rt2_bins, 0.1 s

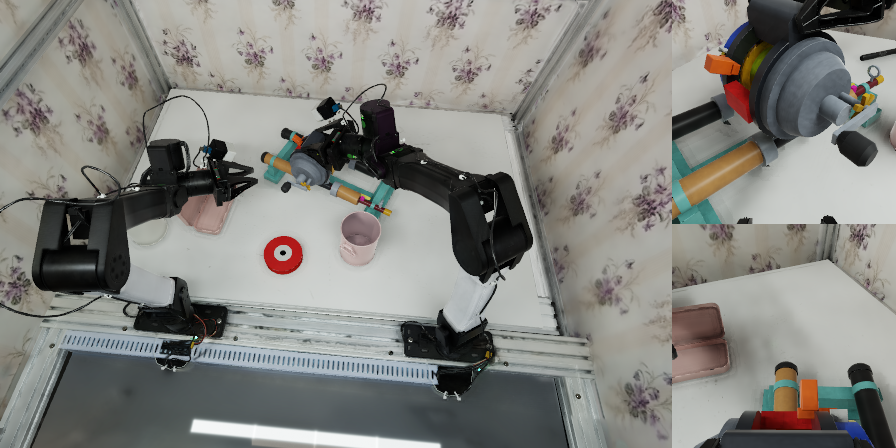R 390 42 205, 37 87 -33, 92 -38 2, 56. L 314 186 152, 44 -86 -25, -89 -46 1, 29. Camera -188 -47 839, 50 3 -87, 9 -100 2

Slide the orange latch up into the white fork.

0 129 128 128 128 128 128 123 128 128 128 128 128 128 171
